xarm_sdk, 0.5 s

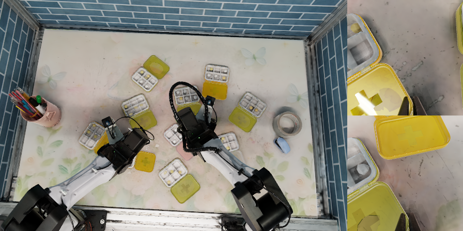R 393 -131 20, 60 -21 -78, -32 -95 1, 4. L 295 182 17, 47 28 -84, 49 -87 -2, 6. Camera 174 -27 948, 23 1 -97, 5 -100 0
right.set_servo_cartesian([393.1, -130.7, 19.6, 178.9, -39.1, -17.7])
right.set_gripper_position(40)
left.set_servo_cartesian([294.8, 182.0, 17.0, -178.8, -32.9, 28.5])
left.set_gripper_position(56)

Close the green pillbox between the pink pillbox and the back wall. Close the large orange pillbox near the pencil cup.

right.set_servo_cartesian([393.3, -149.5, 30.3, 170.3, -25.0, 4.5])
right.set_gripper_position(12)
left.set_servo_cartesian([285.0, 173.0, 37.1, -190.5, -12.6, 26.7])
left.set_gripper_position(6)
